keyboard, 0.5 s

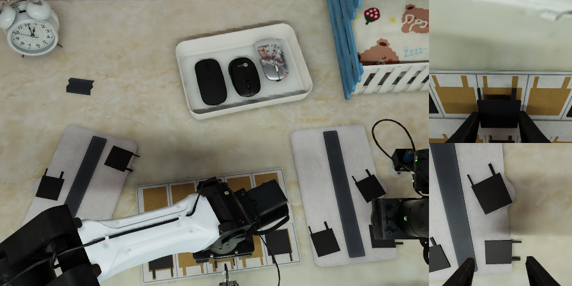R 328 807 194, 2 97 23, 100 -2 1, 56. L 19 836 151, 2 100 2, -99 2 -13, 43. Camera 868, 1 92 39, 100 -1 0

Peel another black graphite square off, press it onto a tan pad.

L> a3 f9 s3 k1 j2 x7
